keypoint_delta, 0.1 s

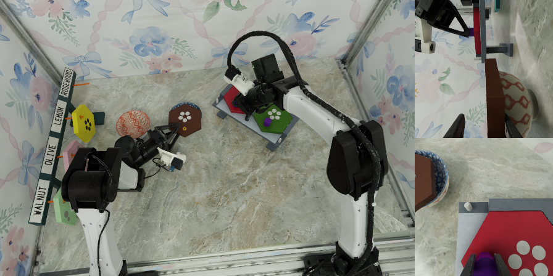R 82 735 524, -50 78 39, 62 1 78, 19. L -119 774 438, 76 4 65, -4 100 -1, 38. Camera 853, -2 88 47, 100 2 0

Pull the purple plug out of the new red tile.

R500500500512500515488500485 L499504498500509497501500502
